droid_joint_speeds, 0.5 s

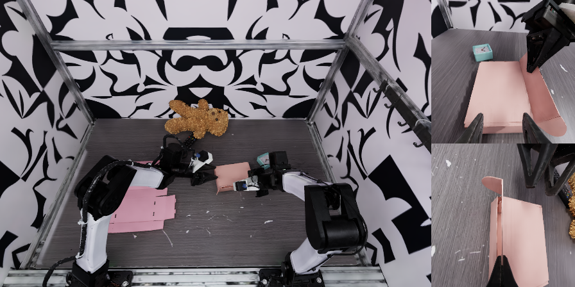R joints 4 93 45 -15 -39 -96, 327 -175 73, 30 65 -69, 85 15 51, 1. L joints -31 122 64 30 48 22, 371 -59 87, 12 -94 -33, -99 -13 1, 45. Camera -120 -52 878, 63 -2 -78, -1 -100 1

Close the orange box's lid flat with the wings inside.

[0.00, 0.00, -0.01, 0.01, 0.00, -0.01, 1.00, -0.01, 0.06, -0.01, 0.09, -0.01, -0.02, 0.53]
